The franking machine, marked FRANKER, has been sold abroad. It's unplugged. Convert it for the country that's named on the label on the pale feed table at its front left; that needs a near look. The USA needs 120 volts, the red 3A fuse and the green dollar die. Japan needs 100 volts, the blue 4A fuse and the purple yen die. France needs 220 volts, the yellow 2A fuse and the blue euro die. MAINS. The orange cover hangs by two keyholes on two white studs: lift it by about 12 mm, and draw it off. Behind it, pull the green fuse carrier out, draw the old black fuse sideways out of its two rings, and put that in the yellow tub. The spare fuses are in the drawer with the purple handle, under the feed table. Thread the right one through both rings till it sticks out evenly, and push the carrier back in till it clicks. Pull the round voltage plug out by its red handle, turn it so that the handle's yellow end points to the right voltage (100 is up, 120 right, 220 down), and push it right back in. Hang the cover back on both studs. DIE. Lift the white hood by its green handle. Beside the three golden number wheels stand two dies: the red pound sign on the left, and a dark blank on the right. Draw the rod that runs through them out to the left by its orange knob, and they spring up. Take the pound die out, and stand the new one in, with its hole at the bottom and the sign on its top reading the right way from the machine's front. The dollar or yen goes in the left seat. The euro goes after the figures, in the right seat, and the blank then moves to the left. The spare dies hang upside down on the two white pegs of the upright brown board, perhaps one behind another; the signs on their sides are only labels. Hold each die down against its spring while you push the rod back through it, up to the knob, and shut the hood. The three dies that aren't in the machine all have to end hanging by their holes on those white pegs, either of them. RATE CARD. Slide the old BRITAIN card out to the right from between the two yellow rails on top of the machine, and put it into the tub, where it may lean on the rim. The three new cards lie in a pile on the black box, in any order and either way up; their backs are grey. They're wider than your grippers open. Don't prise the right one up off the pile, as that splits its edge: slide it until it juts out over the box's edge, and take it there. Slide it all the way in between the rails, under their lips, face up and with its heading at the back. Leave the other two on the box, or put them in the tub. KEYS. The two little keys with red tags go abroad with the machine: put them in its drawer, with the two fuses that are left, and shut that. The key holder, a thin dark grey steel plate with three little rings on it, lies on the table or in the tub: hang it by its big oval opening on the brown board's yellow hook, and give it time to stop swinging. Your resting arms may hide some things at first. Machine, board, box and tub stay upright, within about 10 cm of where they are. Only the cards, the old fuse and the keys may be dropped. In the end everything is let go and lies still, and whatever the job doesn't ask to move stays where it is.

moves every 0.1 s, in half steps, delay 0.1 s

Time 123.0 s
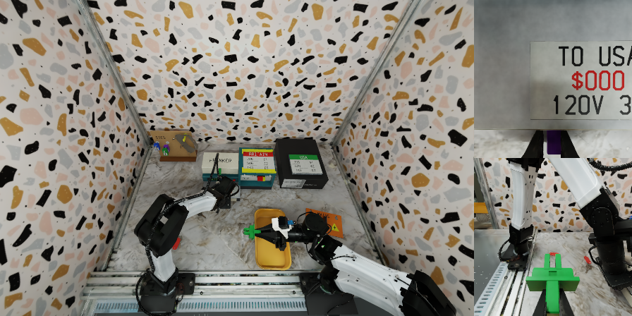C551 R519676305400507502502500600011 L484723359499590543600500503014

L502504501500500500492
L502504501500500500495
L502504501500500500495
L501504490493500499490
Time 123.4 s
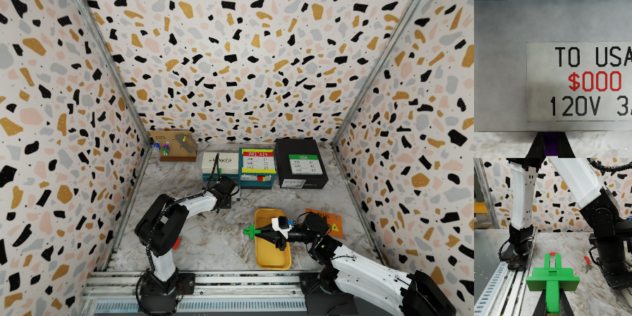C551 R519676305400507502502500600011 L484723359499590543600500502012

L500504479487500499490
L501506453474500499490
L500506431462500501490
L497508410456500502490
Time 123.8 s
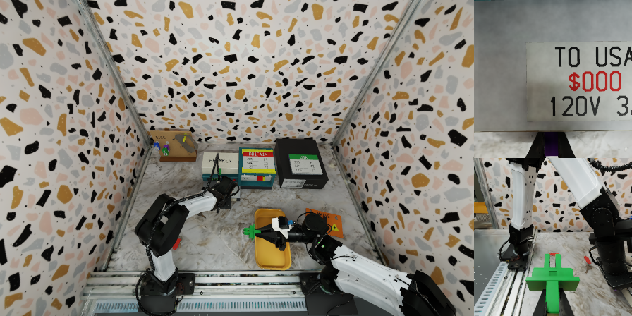C551 R519676305400507502502500600011 L484723359499591542600500502012

L496506398452500500490
L493508393453500502490
L493508398456498502490
L493508396457498500490
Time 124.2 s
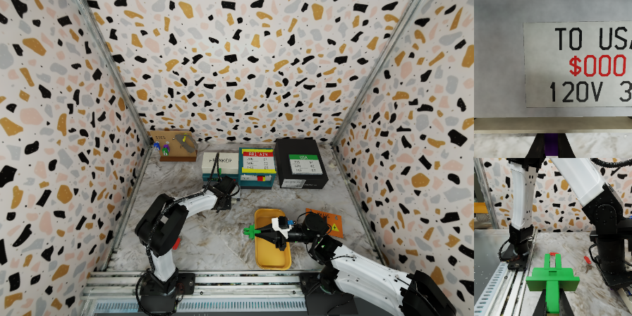C551 R519676305400507502502500600011 L484723355499593536600500502012

L493506398459498501490
L493506398460498500490
L493506398462498501490
L493508401463498500490
